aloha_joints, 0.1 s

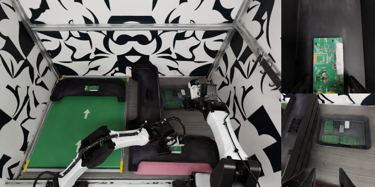R joints -5 78 67 -38 -14 -7, 374 -298 217, 65 17 -74, 16 -98 -9, 37. L joints -63 133 99 -27 13 23, 195 -206 24, -2 -50 -87, -100 2 1, 60. Camera -104 -43 911, 61 -1 -79, -1 -100 1
[-1.105, 2.323, 1.730, -0.473, 0.224, 0.401, 0.67, -0.083, 1.358, 1.161, -0.668, -0.237, -0.119, 0.41]

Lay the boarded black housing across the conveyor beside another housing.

[-1.130, 2.254, 1.738, -0.524, 0.175, 0.398, 0.67, -0.083, 1.358, 1.161, -0.668, -0.237, -0.119, 0.40]
